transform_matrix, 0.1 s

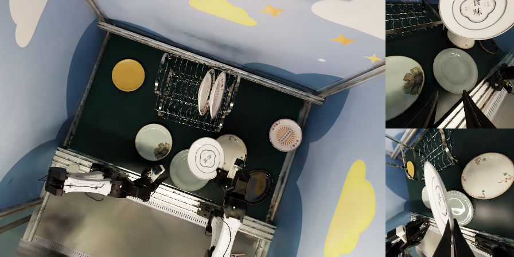R 234 -216 244, 37 46 -81, -10 -85 -52, 5. L 122 23 147, 54 -57 -62, -57 -79 24, 44. Camera 292 -72 1457, 7 3 -100, 34 -94 0
right matrix: 0.922 -0.101 0.374 0.234 -0.277 -0.846 0.456 -0.216 0.270 -0.524 -0.808 0.244; gripper: 0.005
left matrix: 0.626 -0.566 0.537 0.122 -0.221 -0.789 -0.574 0.023 0.748 0.241 -0.619 0.147; gripper: 0.044

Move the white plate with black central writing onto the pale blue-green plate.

right matrix: 0.916 -0.039 0.398 0.239 -0.237 -0.856 0.460 -0.180 0.323 -0.516 -0.793 0.276; gripper: 0.000
left matrix: 0.544 -0.590 0.597 0.125 -0.362 -0.807 -0.467 0.041 0.757 0.038 -0.652 0.134; gripper: 0.045
